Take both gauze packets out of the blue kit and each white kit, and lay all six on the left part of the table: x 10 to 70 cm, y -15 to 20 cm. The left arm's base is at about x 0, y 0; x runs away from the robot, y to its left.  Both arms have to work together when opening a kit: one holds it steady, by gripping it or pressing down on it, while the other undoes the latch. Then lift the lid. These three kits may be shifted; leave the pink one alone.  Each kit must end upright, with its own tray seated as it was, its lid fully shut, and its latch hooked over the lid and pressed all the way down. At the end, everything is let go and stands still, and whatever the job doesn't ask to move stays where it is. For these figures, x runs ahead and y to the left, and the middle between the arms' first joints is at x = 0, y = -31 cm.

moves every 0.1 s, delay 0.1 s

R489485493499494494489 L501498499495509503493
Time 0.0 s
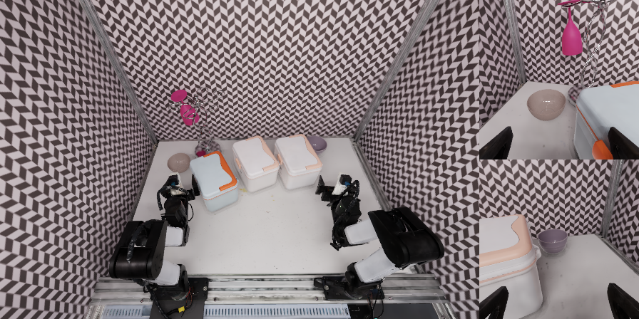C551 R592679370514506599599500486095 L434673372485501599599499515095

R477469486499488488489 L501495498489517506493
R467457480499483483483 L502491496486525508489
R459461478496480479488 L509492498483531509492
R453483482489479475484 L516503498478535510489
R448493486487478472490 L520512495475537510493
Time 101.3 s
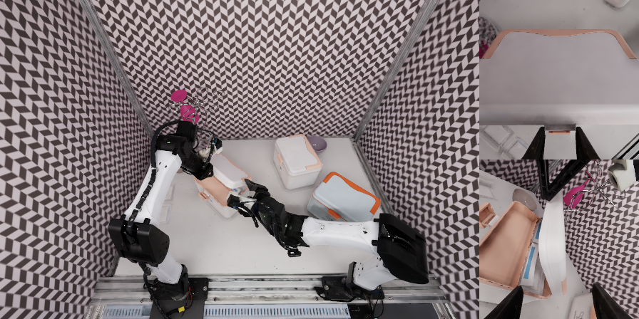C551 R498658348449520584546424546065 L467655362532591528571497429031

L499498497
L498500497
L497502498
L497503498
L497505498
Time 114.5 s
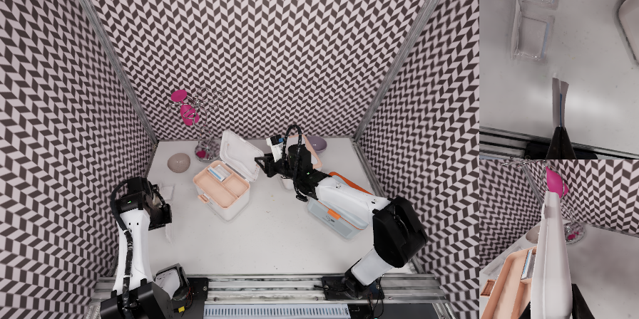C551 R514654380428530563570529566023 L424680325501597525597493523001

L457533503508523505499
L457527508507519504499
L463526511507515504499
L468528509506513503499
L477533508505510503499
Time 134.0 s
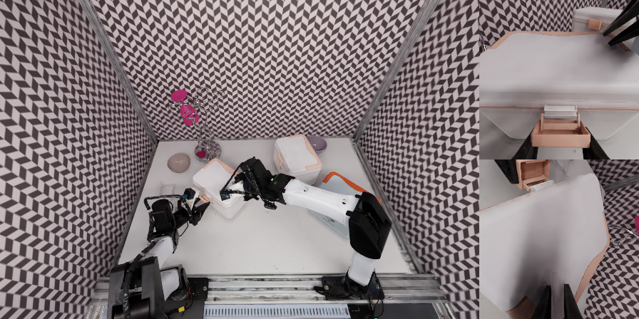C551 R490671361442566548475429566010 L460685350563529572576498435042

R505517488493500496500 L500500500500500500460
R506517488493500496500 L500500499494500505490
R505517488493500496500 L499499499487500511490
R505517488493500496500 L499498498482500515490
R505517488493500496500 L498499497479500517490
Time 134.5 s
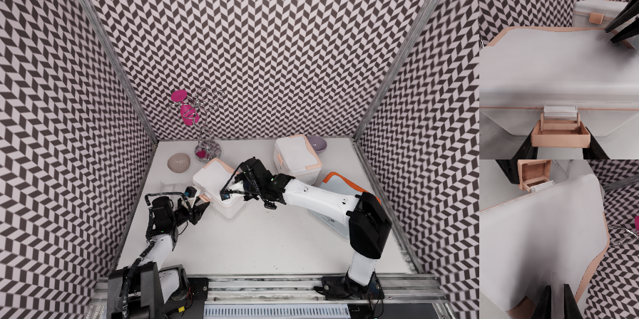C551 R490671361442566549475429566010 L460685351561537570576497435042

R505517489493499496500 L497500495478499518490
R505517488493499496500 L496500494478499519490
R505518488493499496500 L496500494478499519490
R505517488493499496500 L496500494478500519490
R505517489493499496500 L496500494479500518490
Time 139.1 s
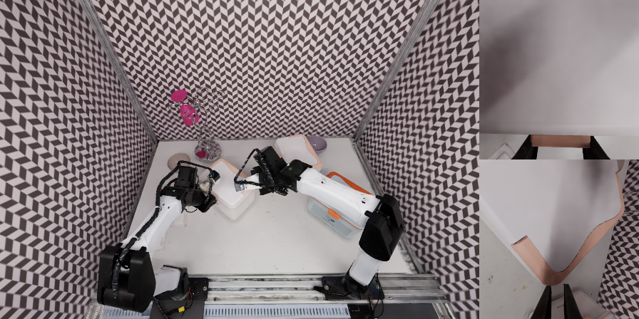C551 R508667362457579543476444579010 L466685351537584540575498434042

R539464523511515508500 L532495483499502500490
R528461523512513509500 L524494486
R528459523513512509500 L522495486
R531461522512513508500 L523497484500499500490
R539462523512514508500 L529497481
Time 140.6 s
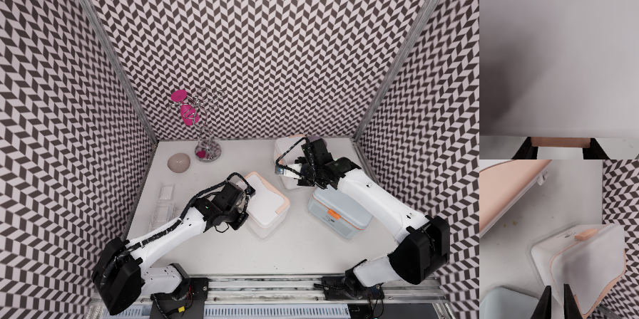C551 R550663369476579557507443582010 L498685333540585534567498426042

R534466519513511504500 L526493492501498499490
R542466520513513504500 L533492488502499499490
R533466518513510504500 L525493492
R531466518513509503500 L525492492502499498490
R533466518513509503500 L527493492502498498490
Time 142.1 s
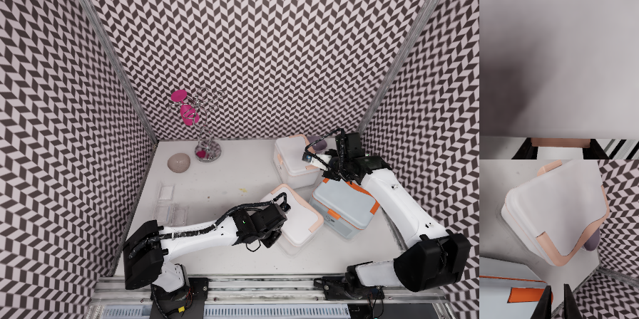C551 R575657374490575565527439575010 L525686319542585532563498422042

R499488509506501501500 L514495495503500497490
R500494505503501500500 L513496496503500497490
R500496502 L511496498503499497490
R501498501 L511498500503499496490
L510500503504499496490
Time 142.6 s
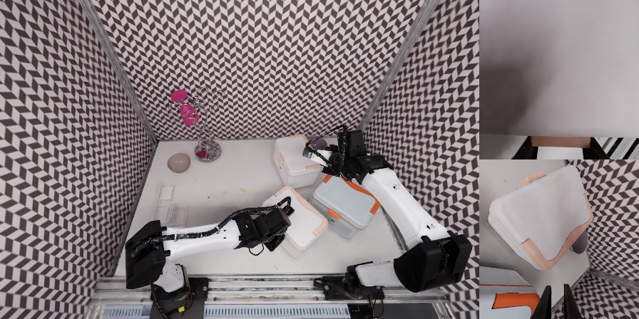C551 R575652377489571570527435571010 L528686317543584532562498422042

R502502500 L508500503503499496490
R502502499 L506500502502499497490
R502502499 L505500502502499498490
R501502499 L505499502
R501502499 L505499502
R500502499 L505500502
R500502499 L504499502
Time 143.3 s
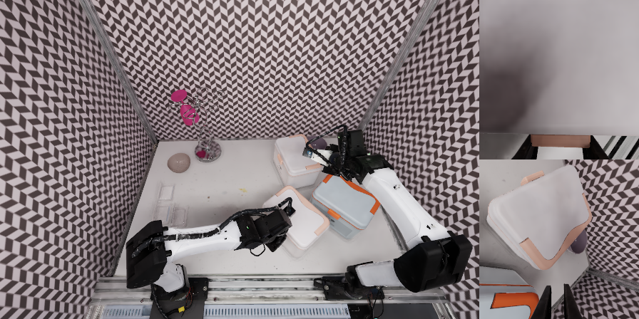C551 R575652377489571570527434570010 L529686317545583534562498422042

R500502499 L503499502
L502500502
R500502499 L501499502
L501499502
hold
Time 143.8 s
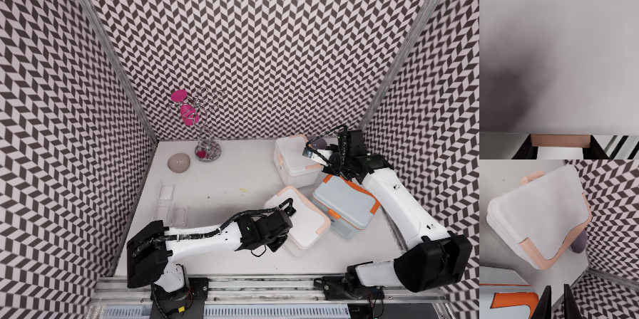C551 R575652377489571570527434570010 L530686317546582535562498422042

hold
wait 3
L500499500500500500526
L500499500500500500526
L500499500500500500524
L495503498
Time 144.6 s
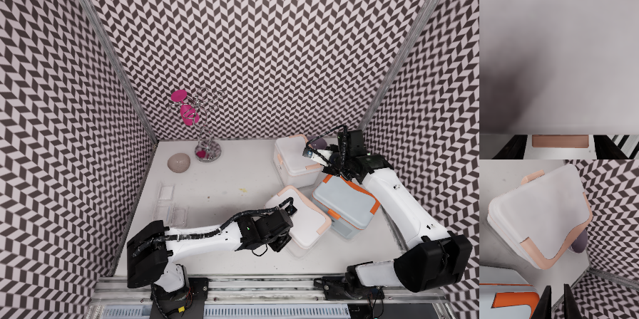C551 R575652377490571570528435570010 L532685317548580536562497422067

L487495492499500503500
L479485486499500503500
L471477481499500503500
L466470479499500503500
L467468496500502503500
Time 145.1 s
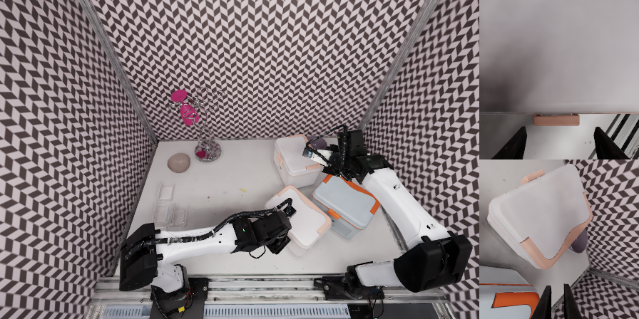C551 R575652377490571570528435570010 L529679314550579535562496421067

L469468513500503503500
L479474538501507501495
L487479554502511499495
L496488560502516498500
L507494560503521497500
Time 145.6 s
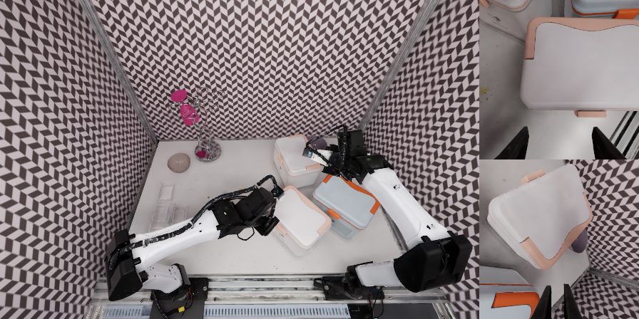C551 R575652377490571570528435570010 L521667328553576538563496422063

L515498560503523495500
L517497560504524493500
L519495561505524491500
L519494561505523490500
L519497560505523489500
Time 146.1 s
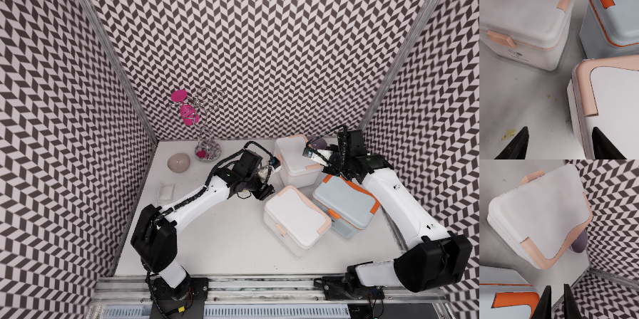C551 R575652377490571570528435570010 L524668359562572532550496413063

L519500559505522490500
L519507557504521490500
L519513555503521491500
L519523551502520491500
L518531549501519492500
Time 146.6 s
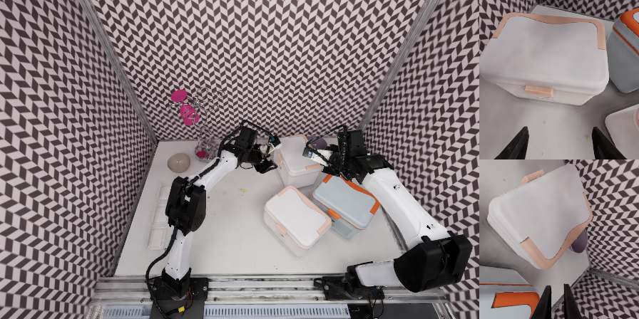C551 R575652377490571570528435570010 L531671389575561525533499406063

L511525525498515495500
L504515503496511497500
L499504486495508499500
L500495486497507498500
L499496488497506499500
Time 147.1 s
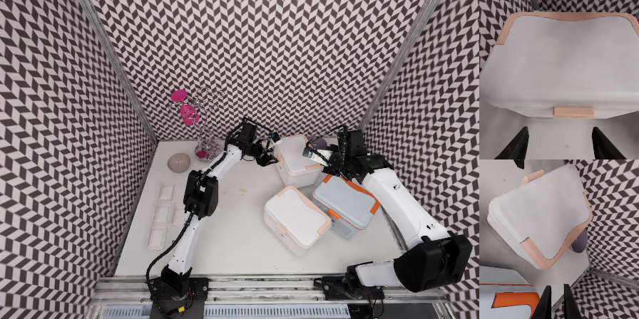C551 R575652377490571570528435570010 L534680401580557519523499403063

L499496488497505499500
L499495491498504499500
L498495495
L498495497
L498495500
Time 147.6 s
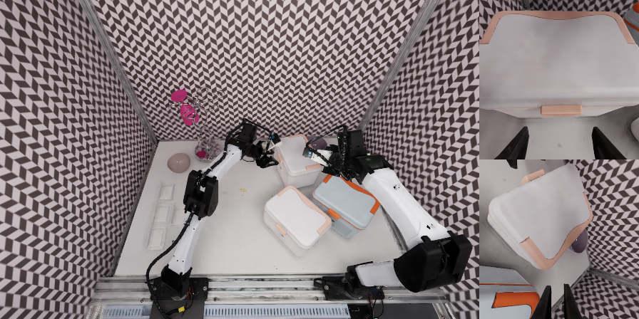C551 R575653377490571570528435571010 L535680398581557513518496402063

L498495502
L498495502
L498495502
L499495501
L500495501
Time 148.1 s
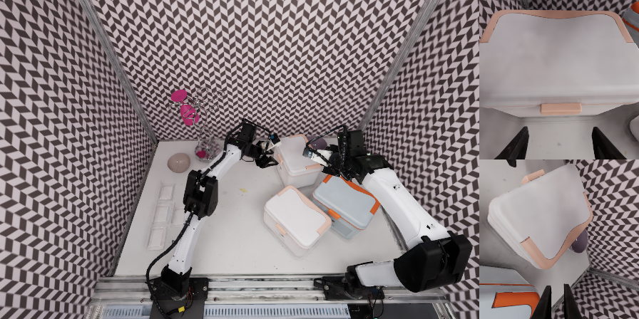C551 R575653377490571570528435571010 L534680398581557512518496402063

L500496500
L500498500
hold
L500501501
L500503501
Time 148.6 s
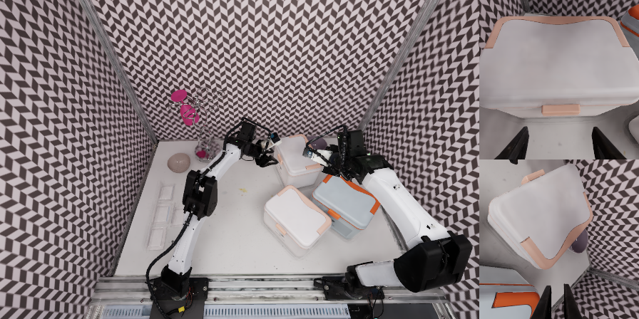C551 R575653377490571570528435571010 L534678398582556513518497402063

L501503501
L500503501
L500503501
L500503500
L500503501
L504509501
L506515501499498500500
L508519501
L508522499498497501500
L507519500498497501500
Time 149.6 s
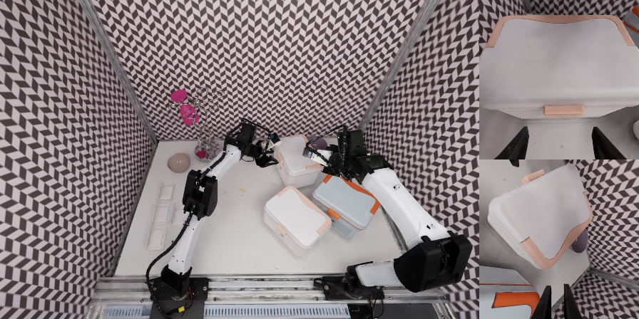C551 R575653377490571570528435571010 L534680399582556515519498402063

L510517500
L512514499
L513515499
L514517500
L512517501
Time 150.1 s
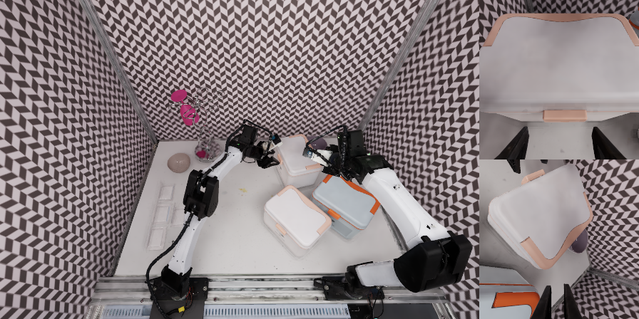C551 R575653377490571570528435571010 L536681399582555516521498402063

L509518501
L507521501497499502500
L506521500497499502500
L506522500497499502500
L506522500497499502500
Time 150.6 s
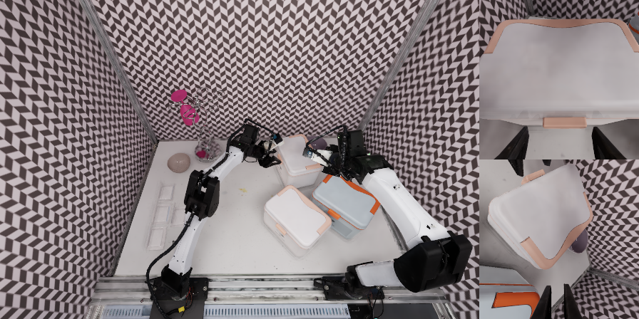C551 R575653377490571570528435571010 L538680400582554517521499402063

L505520499497500502500
L503515499497500502500
L500505500
L499497500
L499494500
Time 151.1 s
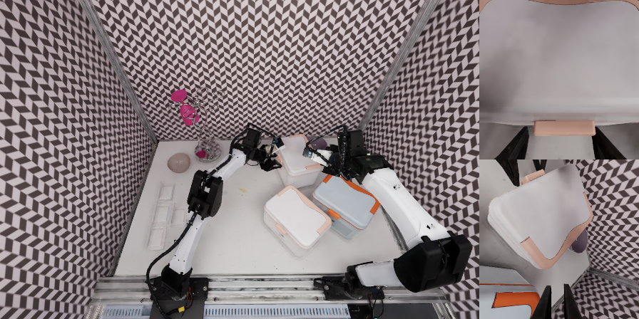C551 R575653377490571570528435571010 L539687400581557515521496402063

L499495500
L499495500
L499496500
L499498499
L499499499
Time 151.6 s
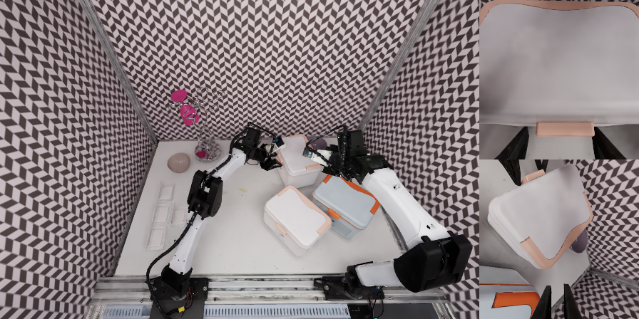C551 R575653377490571570528435571010 L539686400581557516521497402063

hold
hold
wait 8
L499499500500500500460
L499499500500500500460
L500499500500500500460
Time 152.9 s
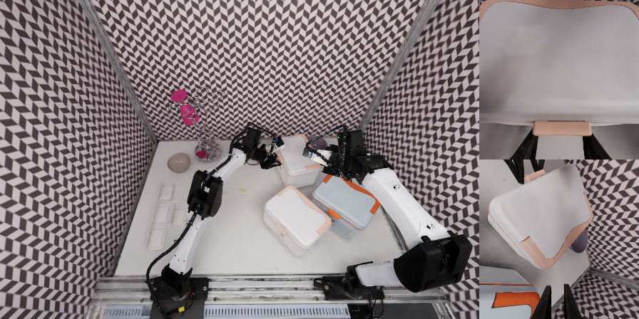C551 R575653377490571570528435571010 L539686399581557515521496402043

L500499499501500500460
L500499499501500500460
L500499500501500500460
R486502498500496500500 L493495496500498500490
R471504496500492500500 L487492492500496500490
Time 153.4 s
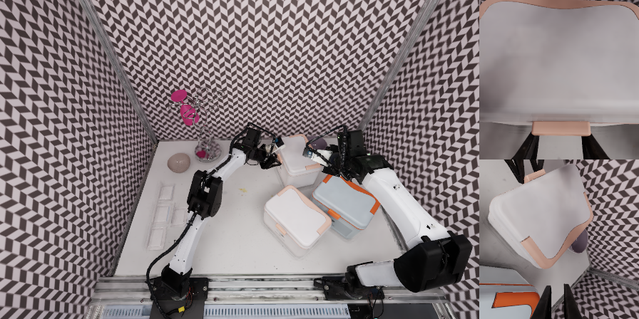C551 R575653377490571570528435571010 L539686399581557516522496402042

R471504496500493501500 L488492492500497500490
R471503497500493501500 L481492488501495500490
R473502500501494501500 L473492487501493498490
R470503500501494501500 L465492484501492498490
R466504500501493501500 L461492487501491498490
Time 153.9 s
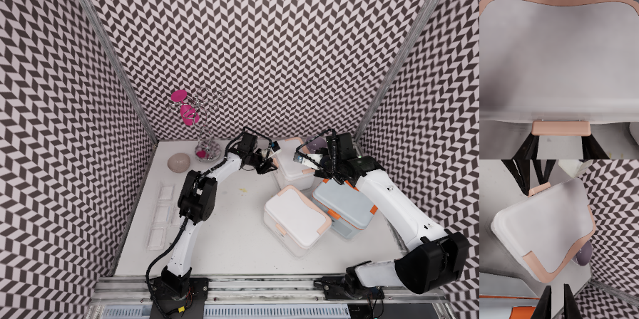C551 R564654374483572568520435574010 L532686392579559518525496403042

R467505500501493501500 L460492490502489498490
R469504500501494501500 L461492491502489497490
R468504500501494501500 L460492491502488497490
R467504500501493501500 L460492492502488497490
R468504500501494501500 L462491492502489497490
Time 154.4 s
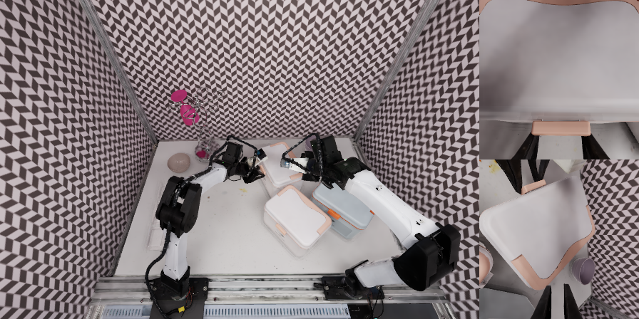C551 R551656372475572565511436576010 L517686383576559526535496406042

R468502501501494501500 L461491491502489498490
R467500501502493501500 L461491491502489498490
R467498502502493502500 L462491491502489497490
R465495502503493502500 L461491490502489497490
R464492503504493503500 L461491490503489497490
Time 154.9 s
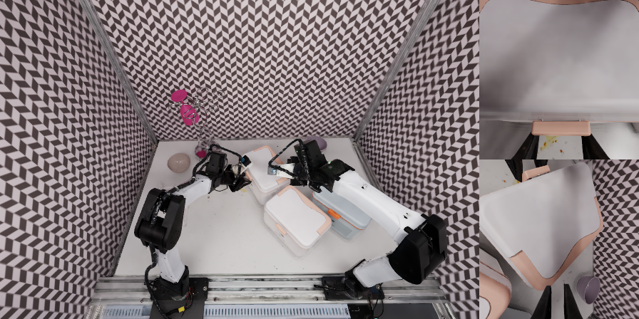C551 R539661370470574560502438578010 L502686375573559535546496411042

R464491503504493503500 L462491490503489497490
R464492503503493503500 L462491491503489497490
R463492504503493503500 L462491491503490497490
R463493503503493503500 L463491491503490497490
R463493502503493503500 L462491490503490497490
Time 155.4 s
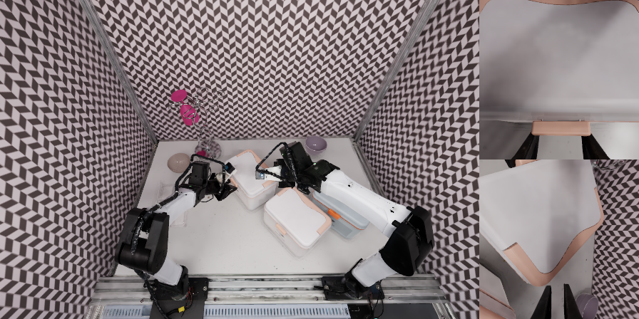C551 R527662368463574557494437578010 L486686367567559544557496418042

R463494501503492503500 L462491488503491498490
R463493502503492503500 L464491488503492498490
R462493502503492503500 L464491486503493498490
R461494501503491503500 L465492485503494497490
R461494500503491503500 L467493485503495497490
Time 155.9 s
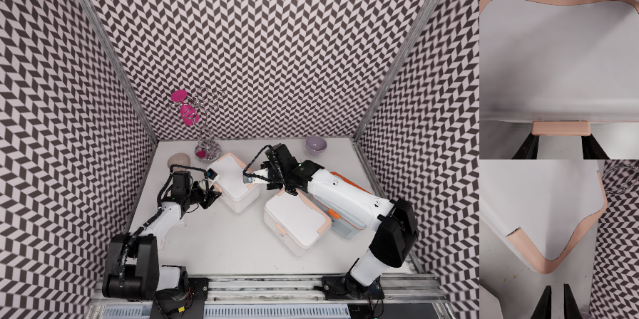C551 R514664367458574553488437577010 L469686360560560554569496427042

R457495498502489503500 L470495486505496497490
R452496497502488503500 L473496486506498496490
R461494498502490503500 L484496491506500496490
R460496497502489503500 L493496496506502496490
R458496497502489503500 L500497499506504496490
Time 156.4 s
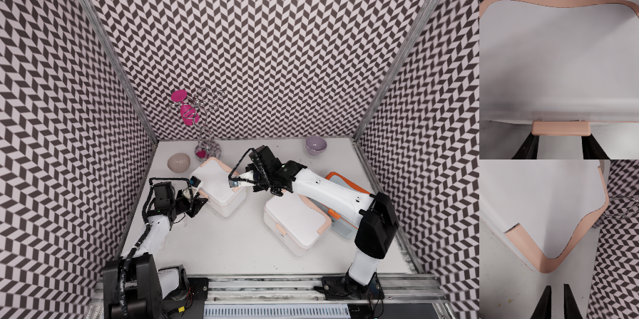C551 R501665366453573549480437575010 L457686354555557561576496435042

R463495498502490503500 L502497500506504496490
R467501495501490502500 L503497500505504497490
R473506494501491502500 L503497501503503498490
R481509496501493503500 L503497501503503499490
R487511496501495503500 L503497501503503499490
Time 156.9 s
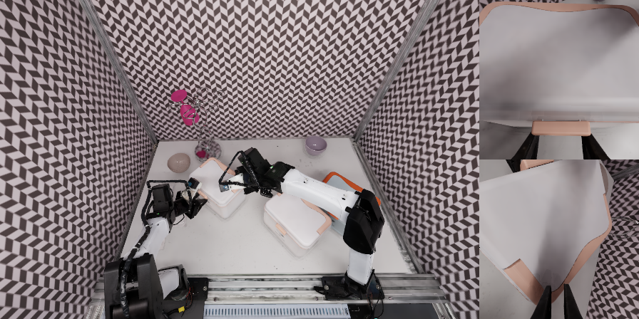C551 R491668364449573545474437573010 L457686354557554562575496434042

R492512496501496503500 L503497501503503499490
R494510496501497502500 L503497501503503499490
R494505497501497503500 L502497501502503499490
R497507495500497501500 L502497501502502499490
R499510493499497500500 L502497501502502499490
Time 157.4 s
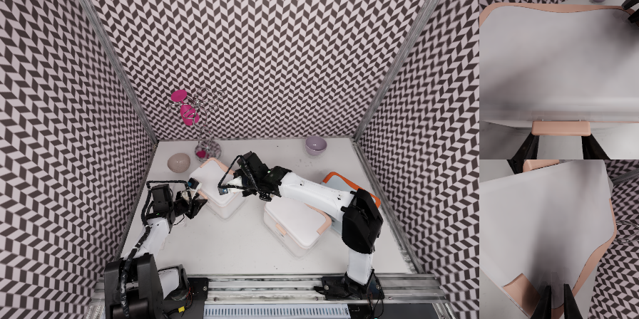C551 R489671364446571546474435571010 L457686353558553562575496434042

R501512491499497499500 L502497501
R502515490498497499500 L502498501
R503518490497497498500 L502497501
R503518490497497497500 L502498501
R503518490496497496500 L502498501
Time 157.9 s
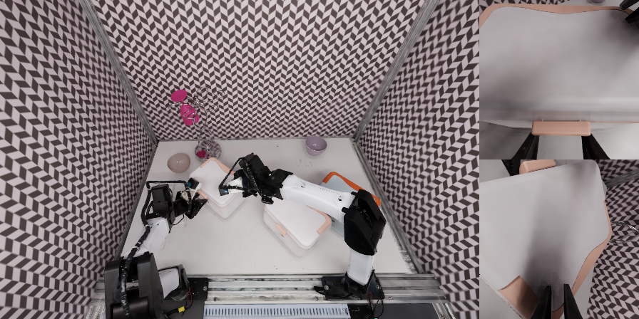C551 R489671364444567548477431569010 L457686354558553562574496433042

R503518490495497496500 L502498501
R504518490495497495500 L502498501
R504518489495497495500 L501498501
R504518489495497495500 L501498501
R504517490495497495500 L501498501
R504517490495497495500
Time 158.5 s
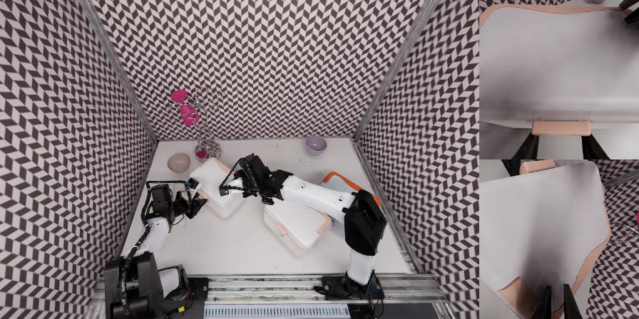C551 R489671364443567548477431568010 L457686354558552562574497433042

R504517490495497495500
R504517490495498495500
R503516491495498496500
R503516491495498496500
R503516491495498496500
R503516491495498496500 L500498500500500500517
R503516491495498496500 L500498500500500500517
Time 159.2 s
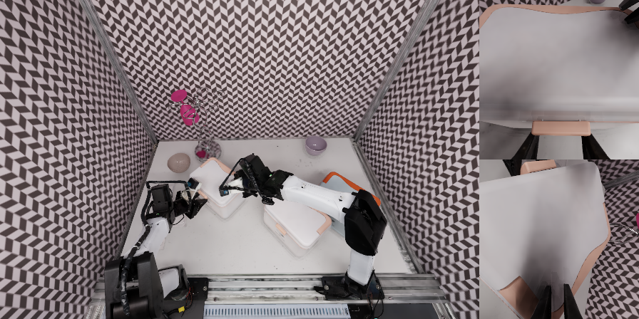C551 R489671364443566548476430568010 L457686354559552562574497433043

R503516491495498496500 L500498500500500500516
R503515491495498496500 L496504500498498502500
R503516491495498496500 L496505500497497502500
R503515491495498496500 L496505500497497502500
R503516491495498496500 L494509495490497508500
R503515491495498496500 L492514491482497514500
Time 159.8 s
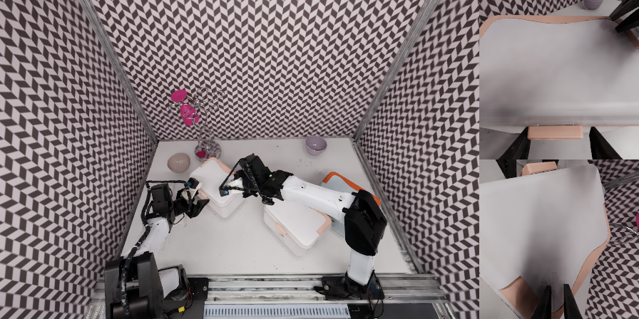C551 R489671364443566548476430568010 L458685354561550561572497431058

R503516491495498496500 L491514490479497517500
R503515491495498496500 L490515490478497518500
R503516491495499496500 L490518489477497518500
R503516491495499496500 L490519489476497519500
R503516492495499496500 L493515493479498518500
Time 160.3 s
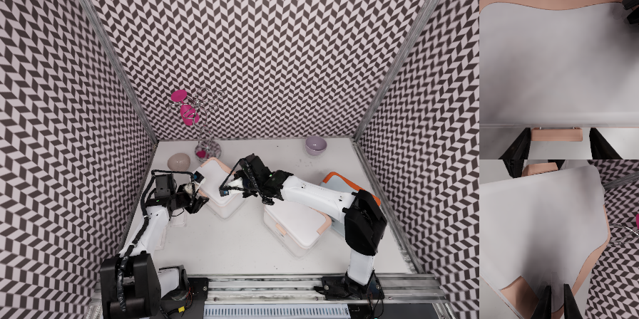C551 R489671364442566548476430567010 L457683354551568552573498431058

R503515491495499496500 L497512497481499516500
R503515492495499496500 L496512496486499512500
R504515492495499496500 L496512495490498508500
R503515492495499496500 L495513494493498505500
R503515492495499496500 L495513494493498503500
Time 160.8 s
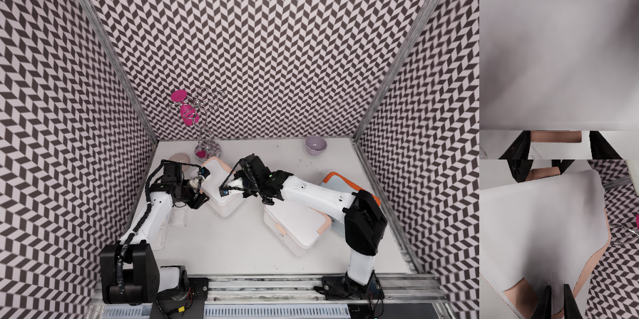C551 R489671364442566548476430568009 L458683355542581542572499431058

R503515492495499496500 L495512494494497503500
R503515492495499496500 L495512494494497503500
R503515492495499496500 L495510495494497503500
R503515492495499496500 L495508495495498502500
R503515492495499496500 L496506496496498501500
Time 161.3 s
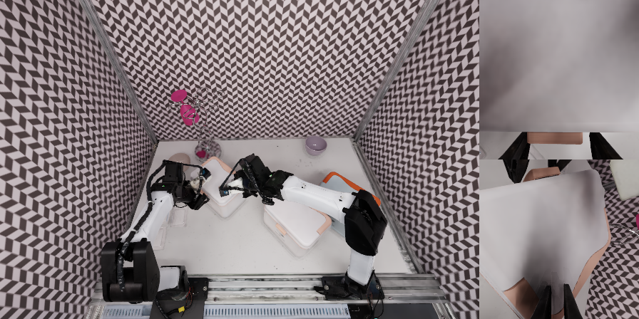C551 R489671364442566548476430568009 L457685354539583539572498431058

R503515492495499496500 L498501498
R503515492495499496500
R503515492495499496500
R503515492495499496500 L500498501
R503515492495499496500 L500498501
